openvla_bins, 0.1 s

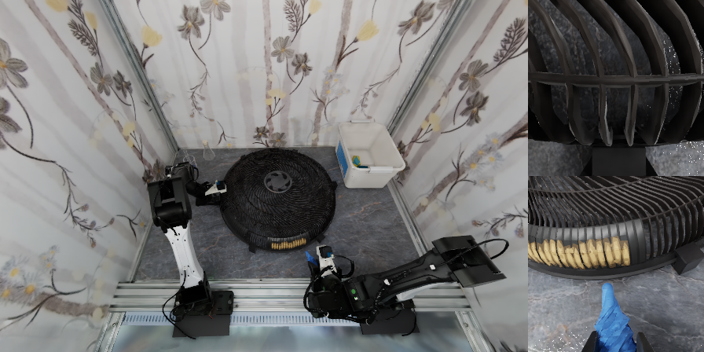R 178 312 765, -28 -24 93, 96 -12 26, 27. L -225 116 999, 53 48 70, 12 78 -62, 27. Camera 870, -2 -62 -78

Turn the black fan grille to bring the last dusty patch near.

128 128 128 128 128 128 0 128 128 128 128 128 128 0
